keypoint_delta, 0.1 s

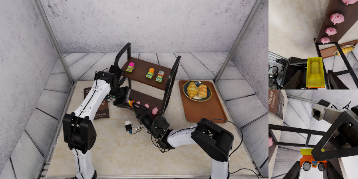R 3 684 496, -61 -12 78, -7 -98 -20, 42. L -22 672 506, 55 83 6, 20 -21 96, 43. Camera 893, 0 74 67, 100 0 0

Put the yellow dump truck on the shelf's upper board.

R500500500498489497500511502 L504502502491508473503496525
